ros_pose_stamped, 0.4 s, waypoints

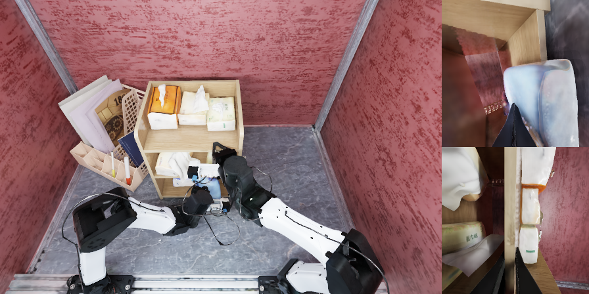R 348 -69 318, 93 35 -9, 9 3 100, 14. L 335 -19 74, 88 -19 -44, -41 17 -90, 0. Camera -139 -87 905, 64 1 -77, 1 -100 0
right_pose: {position: {x: 0.3485, y: -0.0686, z: 0.3177}, orientation: {x: 0.420, y: 0.608, z: 0.553, w: 0.384}}
right_gripper: {position: 0.0142}
left_pose: {position: {x: 0.3345, y: -0.0186, z: 0.0739}, orientation: {x: -0.508, y: 0.680, z: -0.399, w: 0.347}}
left_gripper: {position: 0.0000}

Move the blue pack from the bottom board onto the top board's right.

right_pose: {position: {x: 0.3484, y: -0.0686, z: 0.3177}, orientation: {x: 0.420, y: 0.607, z: 0.554, w: 0.384}}
right_gripper: {position: 0.0101}
left_pose: {position: {x: 0.3346, y: -0.0334, z: 0.0993}, orientation: {x: -0.502, y: 0.667, z: -0.432, w: 0.342}}
